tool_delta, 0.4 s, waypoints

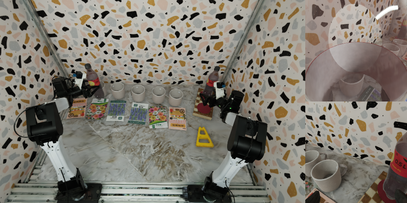R 338 679 630, -42 21 88, 91 4 42, 95. L -330 667 673, 75 13 65, 66 -8 -75, 60. Camera 875, 1 77 63, 100 -2 0

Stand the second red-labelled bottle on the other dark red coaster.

R528432517528502492501 L503567543479500509477
